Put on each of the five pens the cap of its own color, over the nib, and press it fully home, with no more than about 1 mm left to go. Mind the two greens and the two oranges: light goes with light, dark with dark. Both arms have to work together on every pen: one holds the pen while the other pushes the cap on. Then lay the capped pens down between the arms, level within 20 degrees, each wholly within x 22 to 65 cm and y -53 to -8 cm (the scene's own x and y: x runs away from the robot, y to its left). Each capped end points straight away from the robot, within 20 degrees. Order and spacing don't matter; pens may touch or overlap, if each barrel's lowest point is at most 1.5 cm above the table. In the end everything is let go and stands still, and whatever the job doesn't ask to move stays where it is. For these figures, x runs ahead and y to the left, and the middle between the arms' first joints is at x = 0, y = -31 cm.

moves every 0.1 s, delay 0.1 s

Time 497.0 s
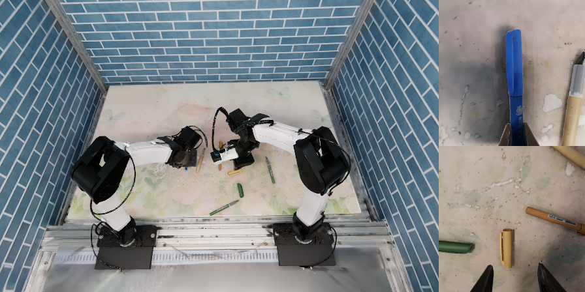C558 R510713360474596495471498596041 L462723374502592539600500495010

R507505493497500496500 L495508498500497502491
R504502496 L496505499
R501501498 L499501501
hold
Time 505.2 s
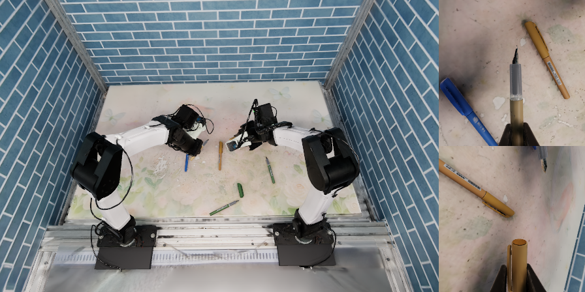C558 R512708396437564543465427558016 L476706377538591514578477441010

R473473519525491512490 L515481499494527486491
R471476507519494509490 L512485498495522488491
R477478503514496506490 L510487496498515490491
R483481503510498505490 L509487498499509492491
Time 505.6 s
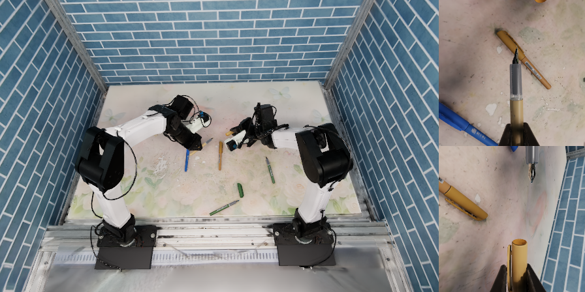C558 R506706397430555546466418546016 L477705376546589501564468430010

R491482507508500504490 L509488500500506493491
R495484507507501504490 L508488503501504493491
R495485507506501504490 L508488504501503494491
R495485507506501504490 L508488505501502494491
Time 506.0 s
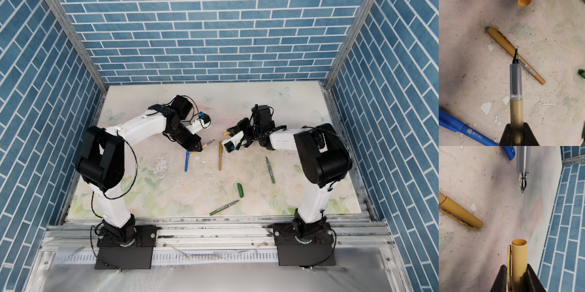C558 R505705398429553547467417544016 L478704375548588499562466429010

R495486506506501503490 L507490505501502495491
R496489504504500502490 L505494504501501496491
R498492502503500501490 L502498501
R500495501
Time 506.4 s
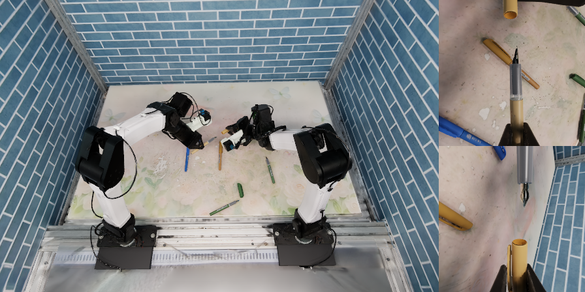C558 R504703399428550548468415541016 L480701376551586499559464428010

R500496501
R500497501
R501497500
R501497500
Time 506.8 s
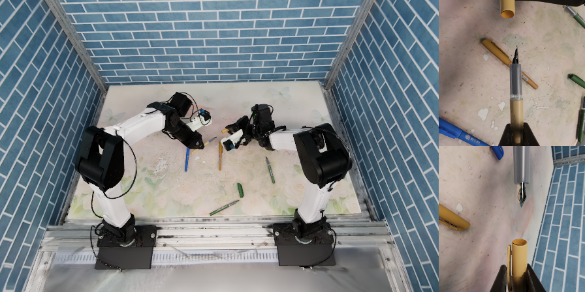C558 R504703399428550549469414541016 L480701376551586499559464428010

R501498500
R501498500
hold
hold
hold
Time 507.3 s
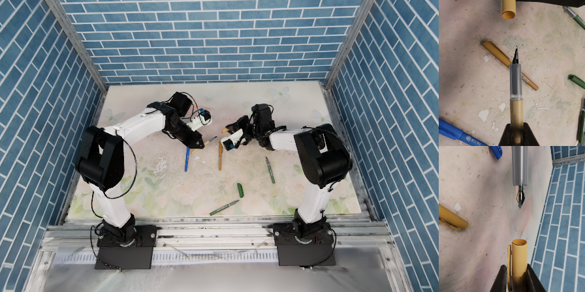C558 R504702399428549549469414540016 L480701377552586500559464428010

L499502499
L499502499
R497501495 L499502499
R493500490 L499502499
R491500488
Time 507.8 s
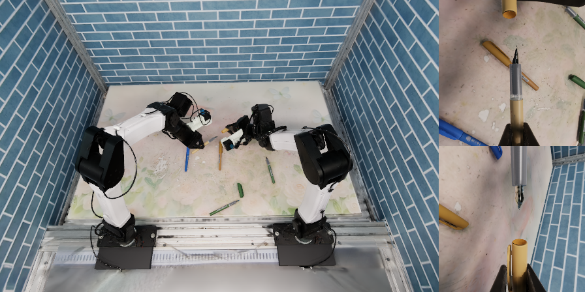C558 R503703397428550549468414540016 L480701377551586500559464428010

R490498491
R495498497
R498498501
R500498502
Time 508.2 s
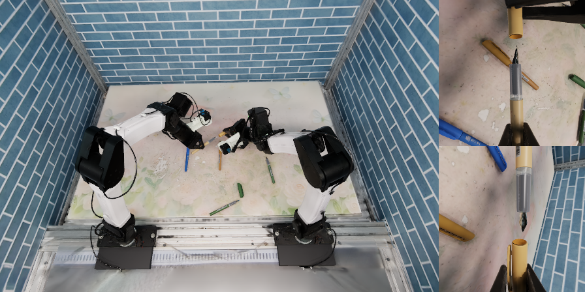C558 R501703395429551548467415541016 L480702376551586500559464428010

R499498502
R499497502
R499497502
R499498501
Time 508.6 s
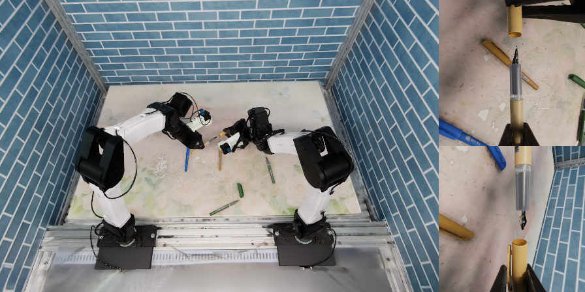C558 R501702395429550549468415541016 L480702376551586500559464428010

hold
hold
hold
hold
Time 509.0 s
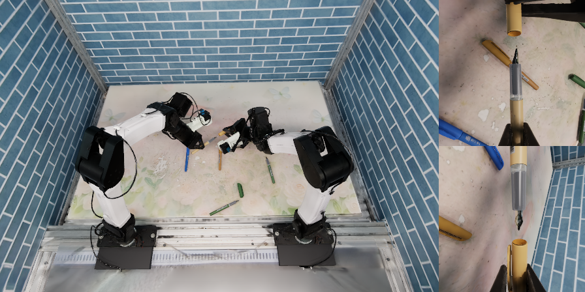C558 R501702395428549549468414540016 L480702377551586500559464428010

hold
R499500499
R498500499
R496500497500499500490
R495500496
R493500495500498500490
R493500495
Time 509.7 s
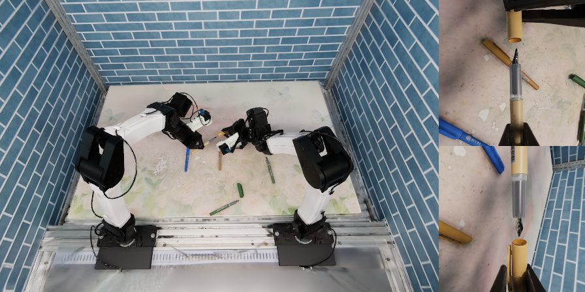C558 R499702394428550548468414540016 L480702377551586500559464428010

R493499495500498500490
R493499495500497500490
R490499492500499500490
R487499489
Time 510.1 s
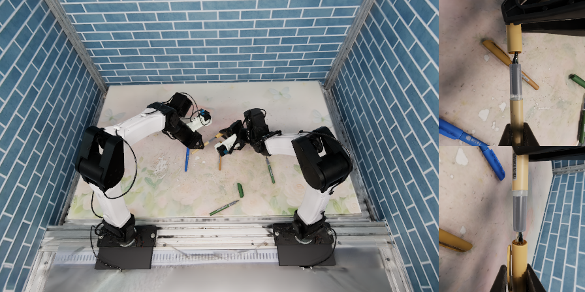C558 R496702392427550547467414539016 L480702377551586500559464428010

R483499485500502501490
R482499483500503501490
R483499484499503501490
R486499487
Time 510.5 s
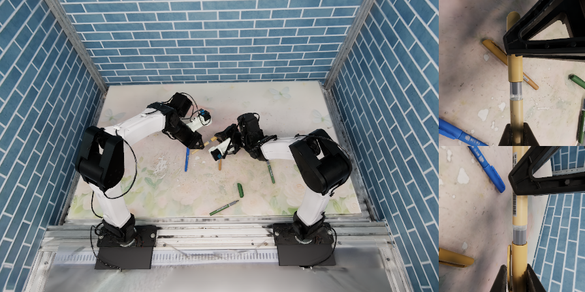C558 R491702387428550549467414539016 L480702376552586499559464428010

R489499490
R489498490 L500499502
R489497492 L501498503
R490497494 L502498504
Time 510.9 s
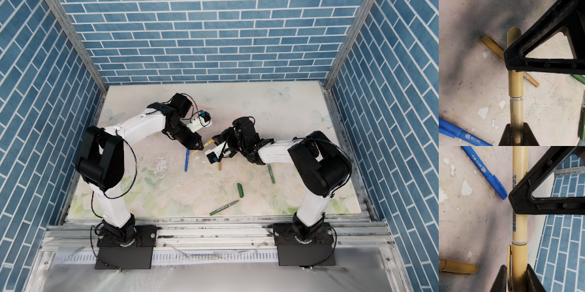C558 R490703385431551551468415542016 L479702375550587498558465427010

R491496494501498502490 L502497504
R491496494501497502490 L503497504
R491496494501497502490 L503497504
R491496494501497502490 L503497504
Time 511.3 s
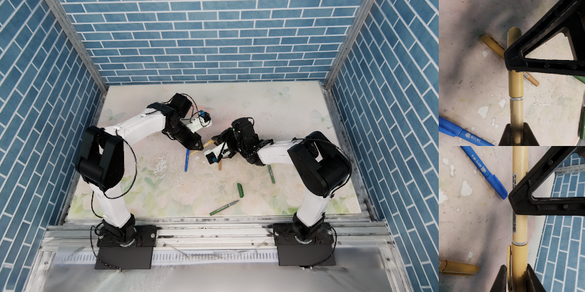C558 R490703385431551552468415542016 L479702375550587498559465427010

R492496494500497502490 L503497504
R492496495500497502490 L503497504
R493496496500497502490 L502497504
R494496496500497502490 L502497504
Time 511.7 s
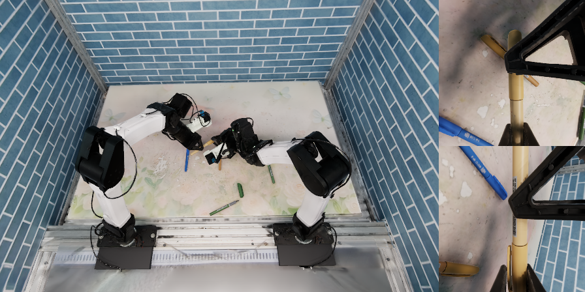C558 R489703385431551552468415541016 L479702375550586498559464428010

R494496496500497502490 L502497504
R494496496500497502490 L502497504
R494496496500497502490 L502498504
R494496496500497502490 L502498504
R494496496500497502490 L502498504
R495496497500497502490 L502498504
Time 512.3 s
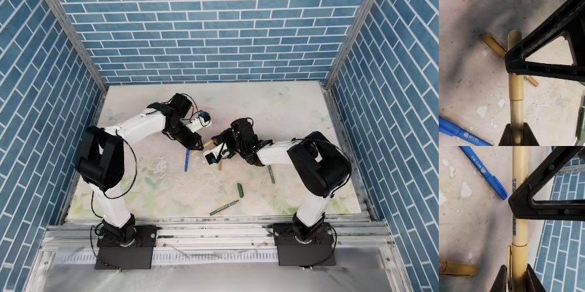C558 R489703385431551552468415541016 L479702375550586498560463429010

R495496497500497502490 L502498504
R495496497500497502490 L502498504
R495496497500497502490 L502498504
R495496497500497502490 L502498504
R495496497500497502490 L502498505
R495496497500497502490 L502498505
R495496497500497502490 L502498505
R501496502500497502490 L502498505
R507496507500497502490 L502498505
R507496507500497502527 L502498505
R506496506500498501527 L502498505503501500491
R506497506500499501521 L500499504503502500491
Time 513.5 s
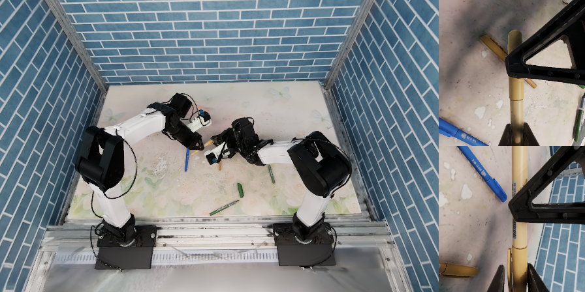C558 R486701382425548545469414540041 L481700379553584503560464429010

R514502514501505497500 L496503494499503503491
R518504519502508496500 L493506488496503504491
R520506521502509495500 L493507487495503504491
R524502516502509495500 L494506487495503504491
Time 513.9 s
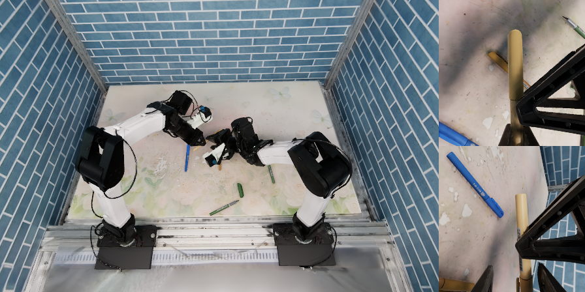C558 R486701382423547544469413539041 L481701379553585503560465428010

R527498510502508495500 L495505489496502503491
R533492499501506495500 L496505492498497503491
R538492488499505495500 L498506495500492504491
R542503486493511496500 L498510495502481507491
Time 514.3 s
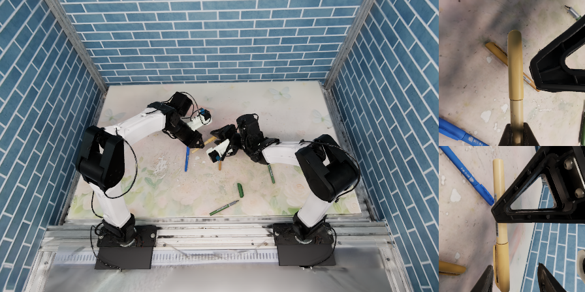C558 R492693383425544549472411536041 L479703377550587501562466429010

R540512488487516498500 L499512496505472509491
R539521492480524501500 L501508498509465511491
R542524497475532503500 L501503505512460511491
R546523501473538505500 L499503510514457511491
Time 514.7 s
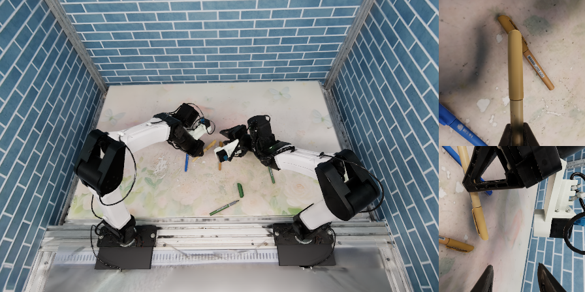C558 R502690380432546557484415550041 L479711372531594515583481448010

R548523502472540505500 L496505510514455511491
R550524503472542506500 L494506509514455510491
R552526502471543506500 L493507509513456510491
R552526501471543506500 L492512508510465508491
